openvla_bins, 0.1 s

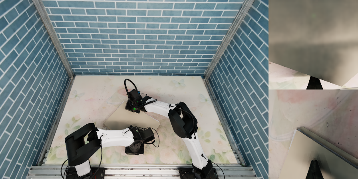R -34 128 1015, -37 20 90, 88 38 28, 0. L 7 364 841, 4 62 79, 100 3 -7, 0. Camera 896, 1 -63 -78

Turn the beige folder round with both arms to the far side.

129 123 122 128 128 128 0 126 125 122 128 128 128 0
